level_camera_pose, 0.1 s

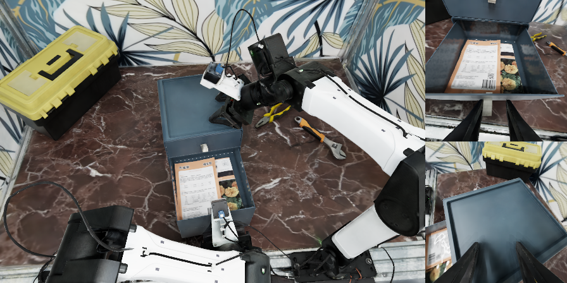R 12 541 451, -72 66 22, 24 -6 97, 63. L 22 661 208, -11 57 81, 98 -7 18, 35. Camera 777, 0 83 55, 100 0 0
R503635363428566522524494597063 L505665302489557581598493518035

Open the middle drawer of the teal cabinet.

R506642361434573519525498597063 L503665302486558581599501517036
